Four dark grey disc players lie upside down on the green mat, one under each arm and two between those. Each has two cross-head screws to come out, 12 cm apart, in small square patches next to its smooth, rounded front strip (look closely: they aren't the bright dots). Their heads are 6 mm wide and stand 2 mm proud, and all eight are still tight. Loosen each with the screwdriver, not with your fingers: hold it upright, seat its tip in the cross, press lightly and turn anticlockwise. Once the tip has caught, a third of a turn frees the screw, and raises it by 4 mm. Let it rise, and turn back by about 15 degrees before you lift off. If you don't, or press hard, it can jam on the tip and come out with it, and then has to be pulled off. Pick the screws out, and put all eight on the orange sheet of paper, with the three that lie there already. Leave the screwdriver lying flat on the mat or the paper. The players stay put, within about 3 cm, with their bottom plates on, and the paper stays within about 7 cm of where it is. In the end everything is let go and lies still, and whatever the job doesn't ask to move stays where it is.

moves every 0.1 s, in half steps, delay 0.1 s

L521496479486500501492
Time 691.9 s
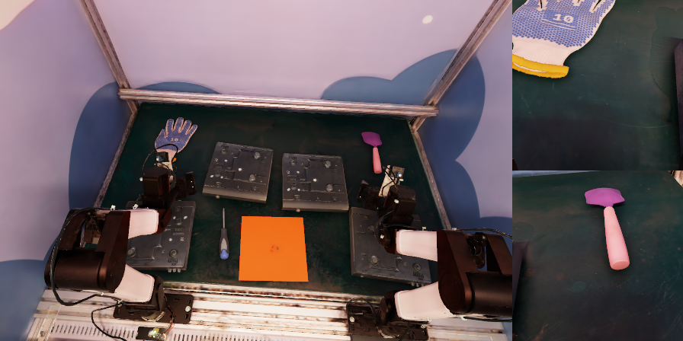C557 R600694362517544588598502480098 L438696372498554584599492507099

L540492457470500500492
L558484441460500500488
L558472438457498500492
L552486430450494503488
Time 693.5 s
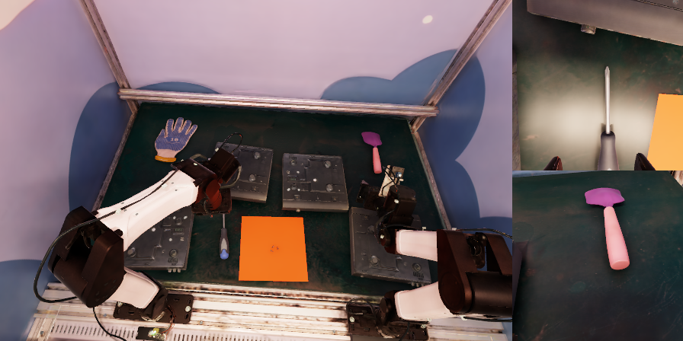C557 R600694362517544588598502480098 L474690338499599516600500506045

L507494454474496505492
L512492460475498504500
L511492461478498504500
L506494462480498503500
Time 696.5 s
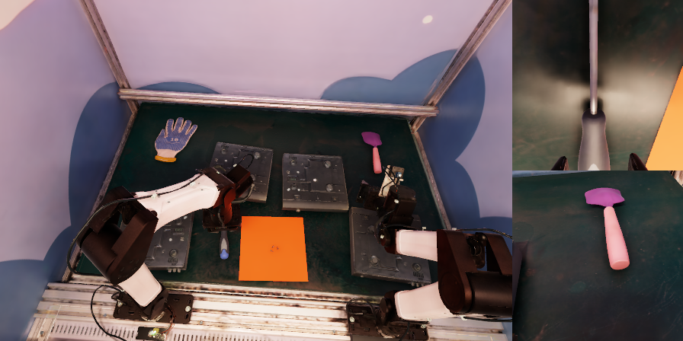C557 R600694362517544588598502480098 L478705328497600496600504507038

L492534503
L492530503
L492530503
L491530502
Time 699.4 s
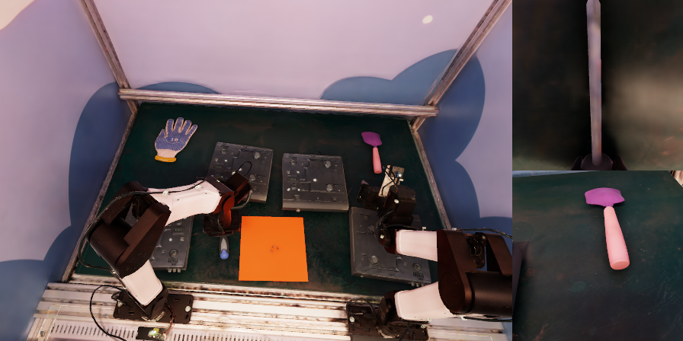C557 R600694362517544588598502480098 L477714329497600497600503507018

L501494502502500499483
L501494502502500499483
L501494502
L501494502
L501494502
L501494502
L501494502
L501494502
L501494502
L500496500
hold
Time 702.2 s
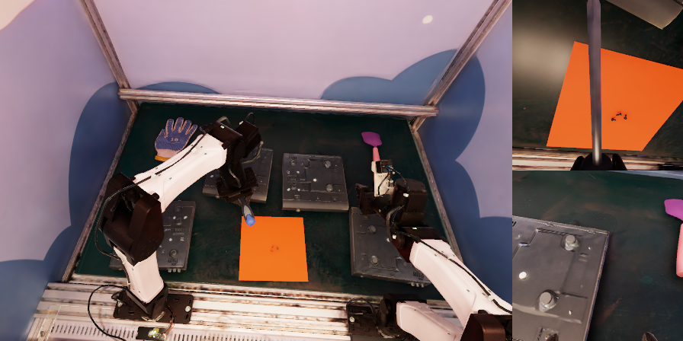C557 R578678352483552584598500520050 L494681338519597483592488536018

R432486454492482496500 L524508489467438503490
R433482456492484496500 L536506495466452496490
R434480457493486498500 L547504502467466487490
R436474459496486498500 L544508499466472486490
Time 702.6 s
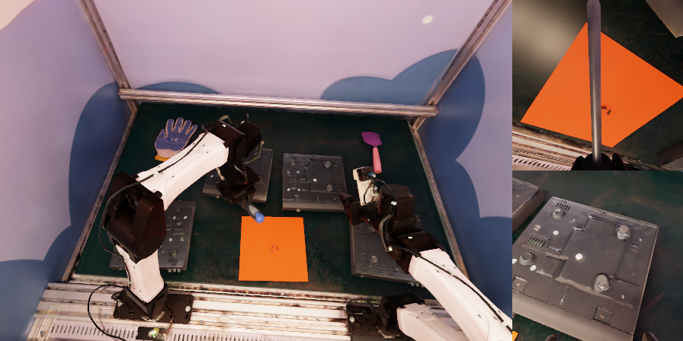C557 R565677344472555579594500534050 L496681337523595478581494558018

R437470460496488498500 L534510494465474484490
R438468462499488498500 L528510491465476484490
R436468463499488498500 L527520486464476482490
R439470464499488498500 L532532483464478482490
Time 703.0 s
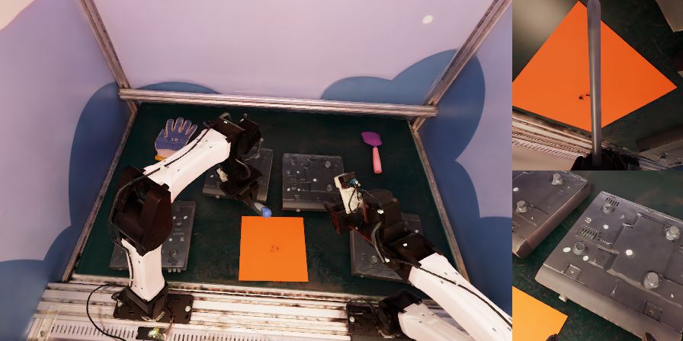C557 R554675337464557574590500544050 L499681338530591471575496566018

R440468465499488498500 L534544479464478482490
R439466466500490500500 L529538482469484486490
R436466466501490502500 L525526490479488489490
R436472466500490500500 L522514496485492491490
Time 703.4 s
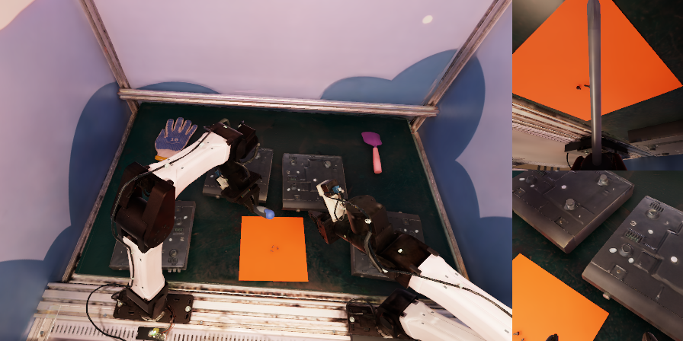C557 R541672330455558568584500555050 L501685335537585464569500572018

R437474470502490499500 L518512497487494493490
R442474474502490499500 L515514493486494495490
R450474481503492500500 L512514493486494495490
R459474486504496502500 L511514494488496497490
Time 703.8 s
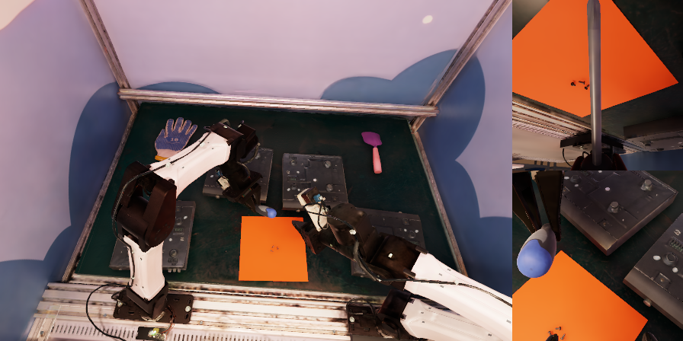C557 R529670322447559561576501565050 L502686335540584463568501574018

R474476495 L506510495493498498490
R474480500504496502500 L505504496
R475480504504492502500
R472480504504488505500
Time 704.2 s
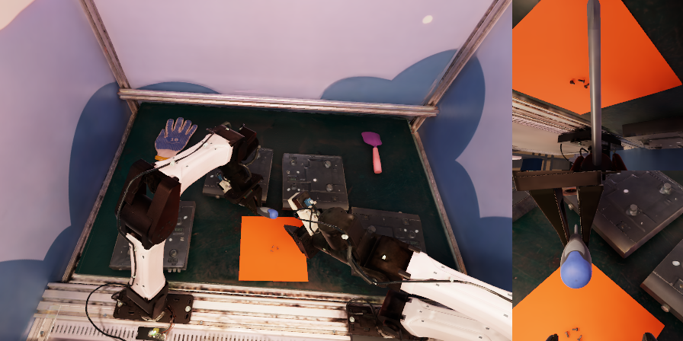C557 R525670320446559559574501567050 L503687335541582460567503575018

R471476502505486506500
R470476508506484508500
R471480512508482507500
R474482515508482507500
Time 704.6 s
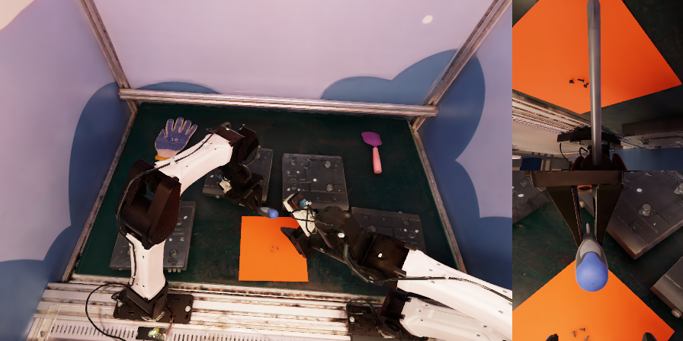C557 R523671320442560555570501572050 L503687335542582460566503575018

R474484515508480507500
R477482513508484507500
R482482509506488508500
R485482507506492505500
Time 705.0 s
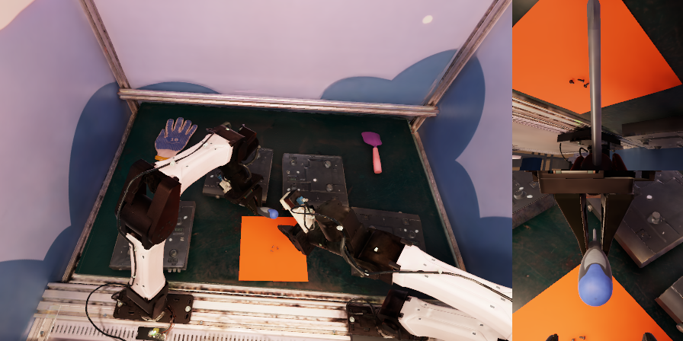C557 R520671321438559551564501576050 L503687335542582460566503575018

R489484506506496505500
R492486506505498504500
R492486506505498504500
R494488505
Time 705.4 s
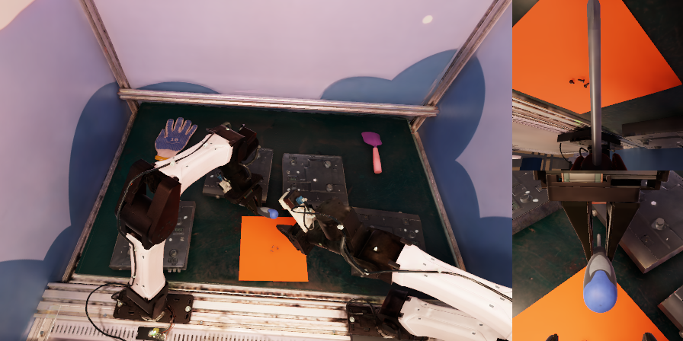C557 R519670321436557551563501577050 L503687335542582460566503575018

R495492504
R498492504
R498494504
R500496503
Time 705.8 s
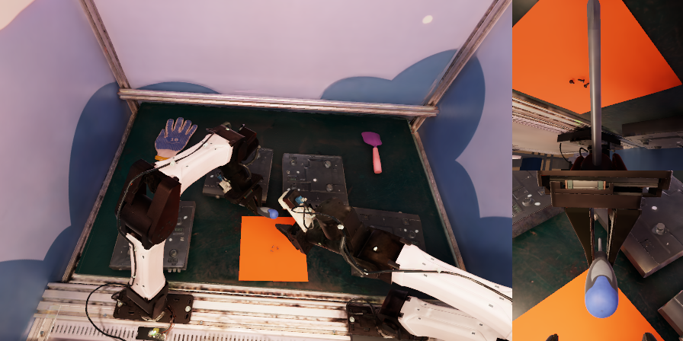C557 R519669322435556551563501578050 L503687335542582460566503575018

R498494501
R498494501
R498494501
R500498500
hold
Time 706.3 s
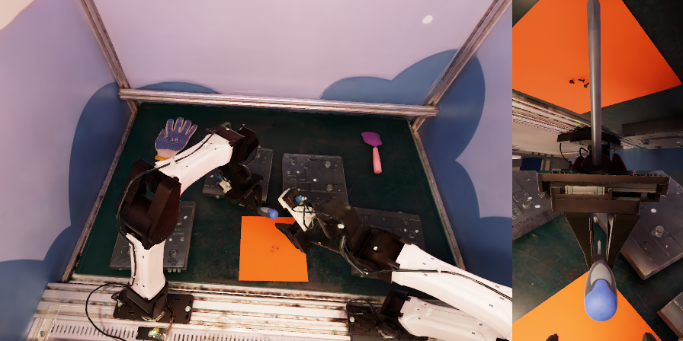C557 R519669322435556552563501578050 L503687335542582460566503575018

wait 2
R482516516495500496500
R463530531492500493500
R456534539492500493500
R460530533
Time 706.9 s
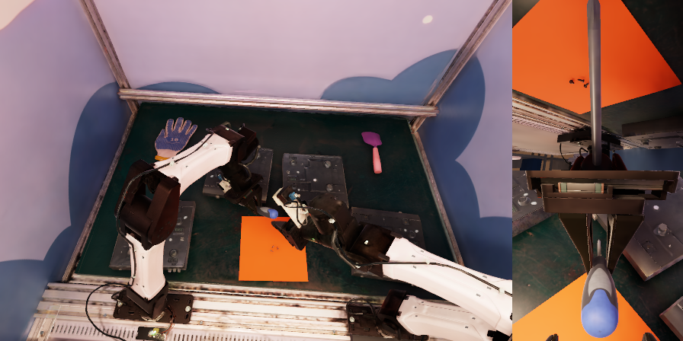C557 R516672325437560550563501578050 L503687335542582460567502575018

R466518528
R468512524
R476506518
R481504515
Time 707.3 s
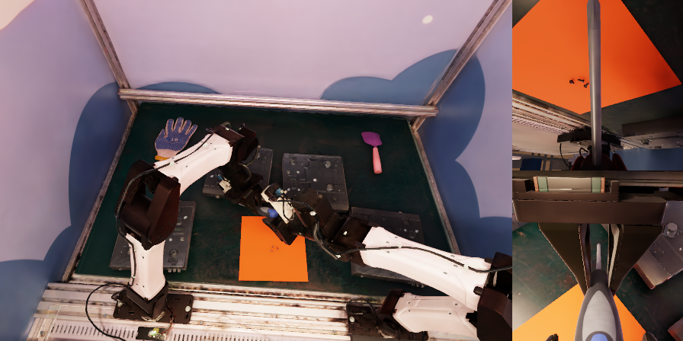C557 R510678329438562549563501578050 L503687335542582460567502575018

R483502513
R483504513
R484508512
R486508511
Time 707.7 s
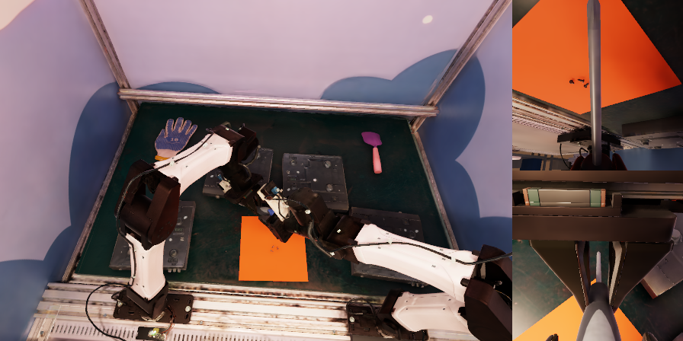C557 R508679331438561549563501578050 L503687335542582460567502575018

R486508511
R486508511
R489504509501500502494
R494500505501500502494
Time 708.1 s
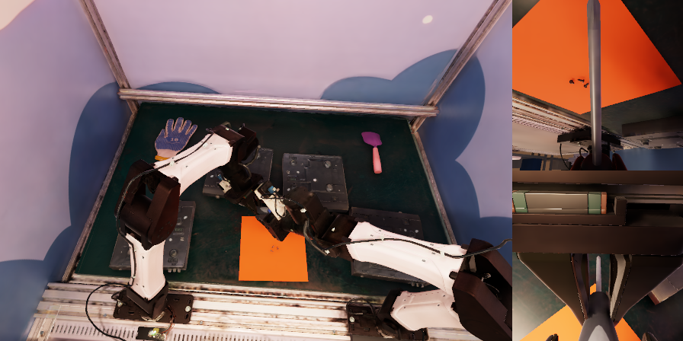C557 R506680332438561549563501578048 L503687335542582460567502575018

R497498502
hold
hold
hold
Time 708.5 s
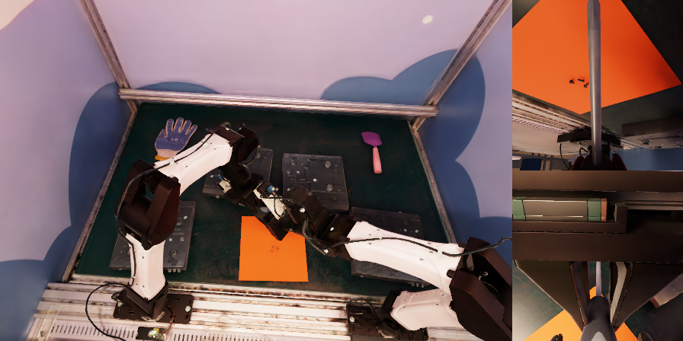C557 R506680333437560550563501578045 L503687335542582460567502575018

R498500501500500500460
R500502500500500500460
R499502498500498500474
R499502498500500500474
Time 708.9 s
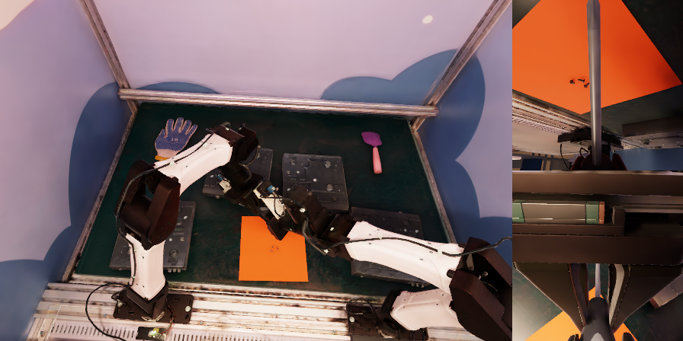C557 R506680333437560550563501578026 L503687335541582460567502575018

R499502498500500500474
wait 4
L500500500500500500523
L500500500499500498523
L500500500499500498519
hold
hold
